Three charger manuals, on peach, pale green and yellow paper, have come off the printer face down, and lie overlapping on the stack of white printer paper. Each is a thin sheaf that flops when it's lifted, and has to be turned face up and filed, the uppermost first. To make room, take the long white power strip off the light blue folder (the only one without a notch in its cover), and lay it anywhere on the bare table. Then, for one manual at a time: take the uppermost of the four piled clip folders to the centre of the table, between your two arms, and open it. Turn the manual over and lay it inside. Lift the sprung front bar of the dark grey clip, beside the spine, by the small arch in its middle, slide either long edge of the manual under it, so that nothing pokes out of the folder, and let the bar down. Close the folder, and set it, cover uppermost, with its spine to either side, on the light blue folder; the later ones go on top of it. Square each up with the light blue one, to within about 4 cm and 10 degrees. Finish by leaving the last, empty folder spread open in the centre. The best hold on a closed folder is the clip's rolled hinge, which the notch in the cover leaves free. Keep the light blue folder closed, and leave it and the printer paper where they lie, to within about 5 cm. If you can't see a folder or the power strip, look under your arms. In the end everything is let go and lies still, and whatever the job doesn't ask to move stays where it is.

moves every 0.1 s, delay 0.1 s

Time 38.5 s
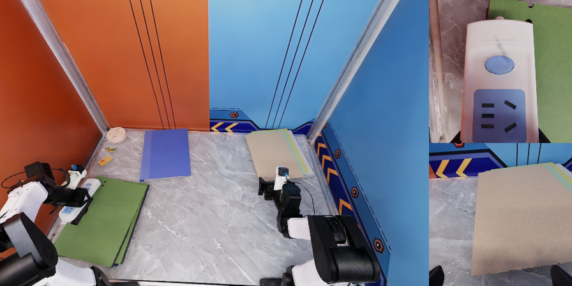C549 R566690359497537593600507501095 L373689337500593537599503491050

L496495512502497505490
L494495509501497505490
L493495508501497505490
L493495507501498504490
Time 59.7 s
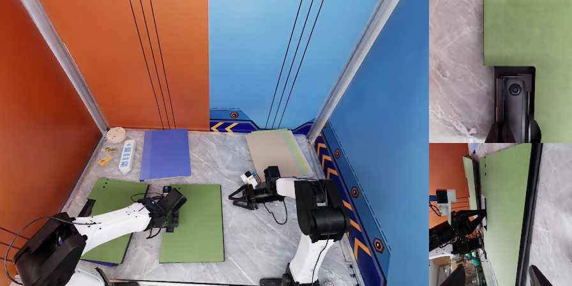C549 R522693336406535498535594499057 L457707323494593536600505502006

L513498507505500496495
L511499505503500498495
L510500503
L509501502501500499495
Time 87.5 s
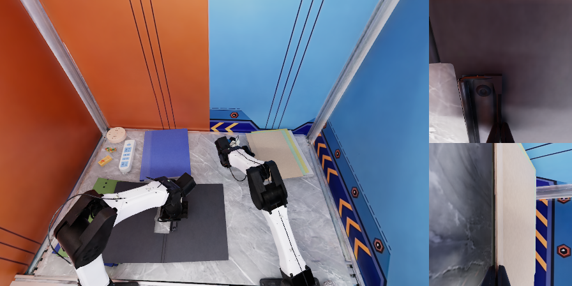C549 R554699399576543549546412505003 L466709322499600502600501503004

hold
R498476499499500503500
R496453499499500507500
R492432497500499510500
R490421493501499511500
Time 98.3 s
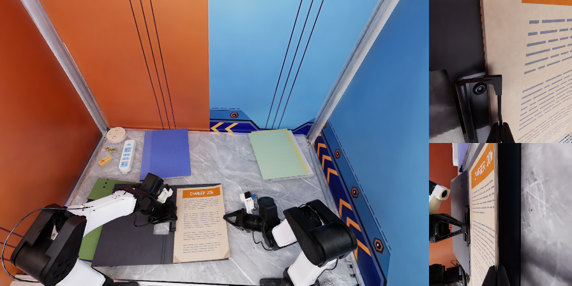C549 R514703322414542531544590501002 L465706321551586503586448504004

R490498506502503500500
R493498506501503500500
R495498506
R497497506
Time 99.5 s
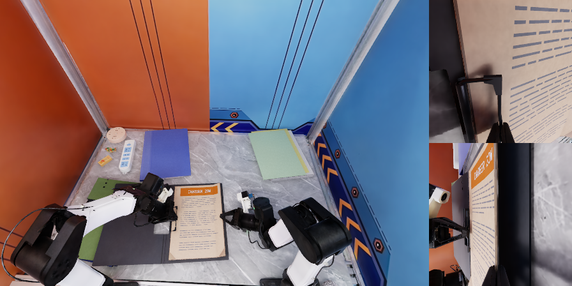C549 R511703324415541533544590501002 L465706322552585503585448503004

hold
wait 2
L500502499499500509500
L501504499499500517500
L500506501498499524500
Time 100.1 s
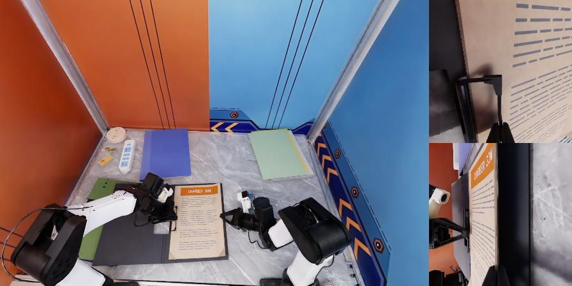C549 R511703324415542534544590501002 L465706322548588503588452503004

L499507500498499528500
L498507499498498528500
L497506499498498528500
L497504498499498520500
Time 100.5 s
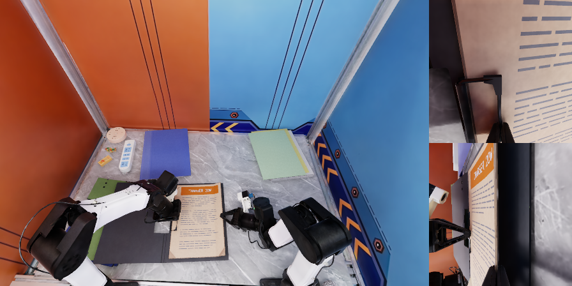C549 R511703324416542534545589501002 L466707322523597502597477503004

L497503499500498513500
R499499498 L496502498500498507500
R499499498 L497502498500498505500
R499499498 L497502498499498504500
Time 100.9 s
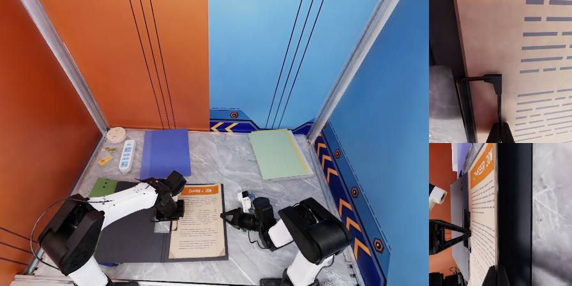C549 R512703324416542534545589500002 L466707322516599502599484502004

R499499499 L497502498500498504500
L497502499500499504500
L497502499499499503500
L497501499
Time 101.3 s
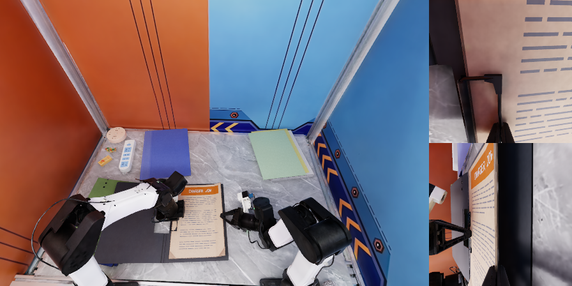C549 R511703324416542534545589501002 L466707322513599502599487503004

L498501499
hold
hold
R499499499500499500514 L499500500500499500514
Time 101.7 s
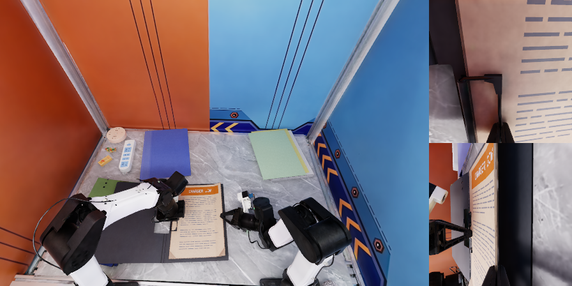C549 R511703324416542534545590501002 L466708322513599502599487503004

R500499499500499500510 L499500500500499500511
R500500500501500500506 L499500500500500500507
R501500502
R501500504
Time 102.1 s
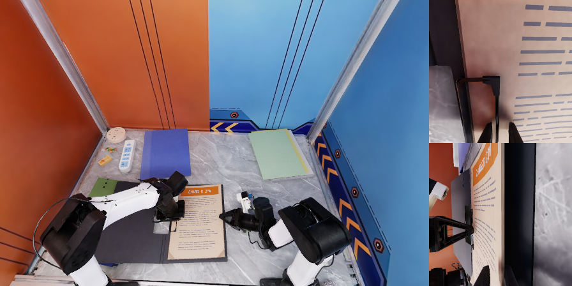C549 R511703323414541531544590500013 L466708322513599502599487504015

R501499504
R510500504 L497480499501500499500
R519500505 L495460498
R525499504501499499500 L481454496506498494500
R527498502499497499500 L468456494511495489500
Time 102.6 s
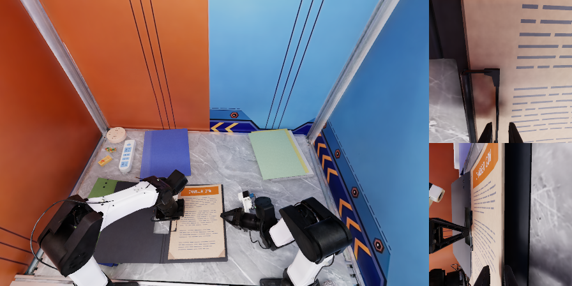C549 R515703325415541534544590500013 L466700323515599505599485504015

R519491500496489501515 L451470487513493487507
R511485500493483502515 L448482485514493485507
R507482500490478503523 L452487489516495484508
R506482493487475503515 L456485493518496482500
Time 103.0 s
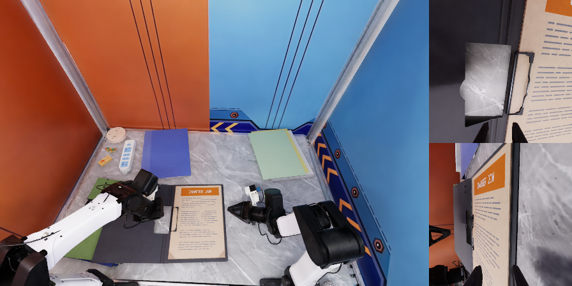C549 R521698331412541526543590505033 L447692319526594521595471514022

R507485485483474503523 L459483495520497482506
R507488479479473504515 L460483495520498482500
R506495473480480503508 L462483493520500482506
R505495472483486504500 L463483493521501481500
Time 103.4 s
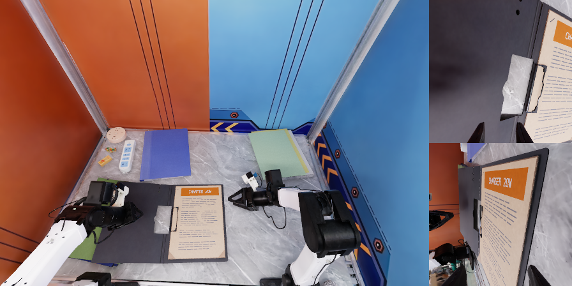C549 R522694335409542503542590508055 L429687318536583542586452520029

R503494473487492504500 L462483489522502480506
R502494477490496504500 L461482486524503479500
R501495485492499503500 L464484486524504481506
R501495490493500503500 L467484489524506483500
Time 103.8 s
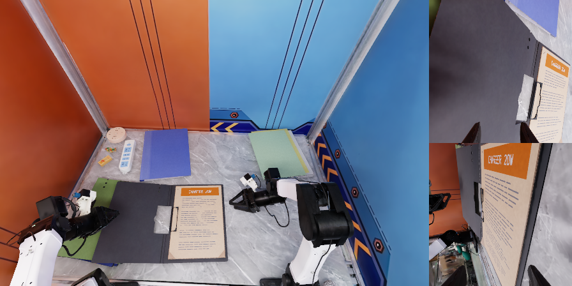C549 R523694331409541495541591506055 L409684315544568559572435522036

R501496492494500503500 L471488495522508488500
R501496493494500502500 L471493498520507494500
R501498495496500501500 L478505499517506498500
R500499497 L482517500513505500500
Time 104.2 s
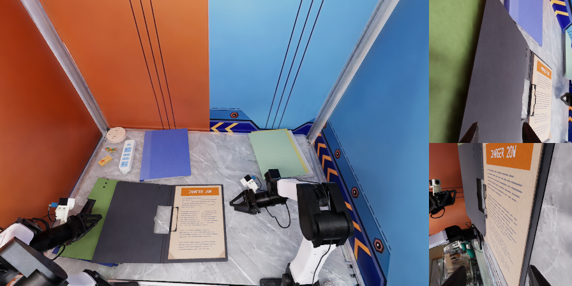C549 R523693329408539493539592503055 L397687314552555565565425512038

L494527501510504500500
L499532503508503501500
L502521503508501502500
L503510503507500501500
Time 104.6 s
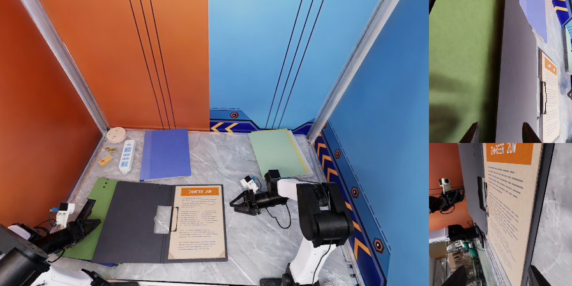C549 R523693328408539493539592502055 L395697313556553564564424507038

L502499503506499501500
L503496503506499499500
L504496502505499498500
L504496501504499498500
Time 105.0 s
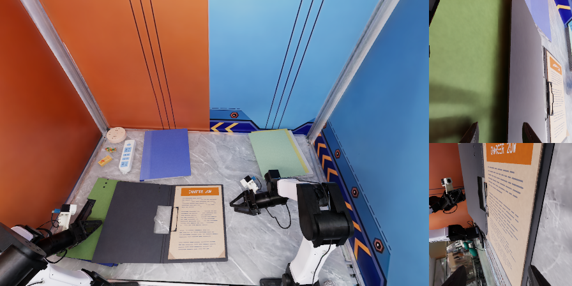C549 R523693328408539493539592502055 L395698314555552565566425505038

L504496501503499498500
L503497500502499498500
L502497500
L500498500
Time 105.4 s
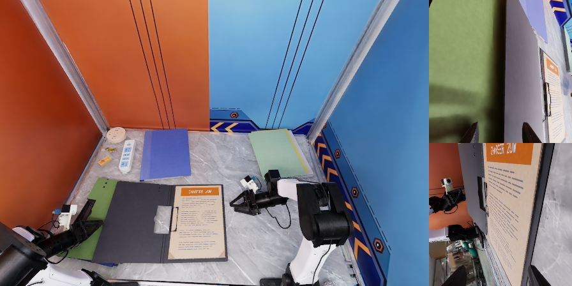C549 R523693328408539493539592502055 L396698314555550567565424503038

hold
hold
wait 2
L511499500
L521499501
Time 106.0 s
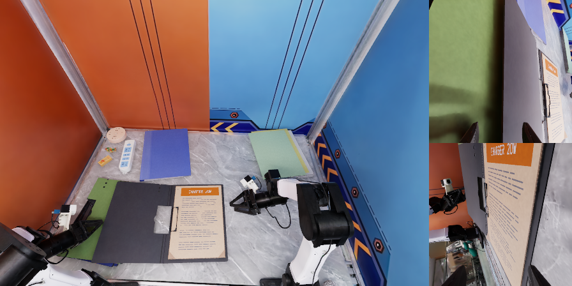C549 R523693329408539493539592502055 L396697314555549567565424503038

L530500502
L531501505
L519501506
L508500506
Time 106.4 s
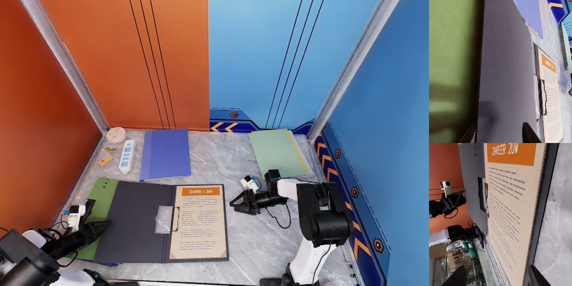C549 R523693329408539493539592502055 L406697313556550566565424503038

L501485506
L502471505
L503469504
L507464504500500499513
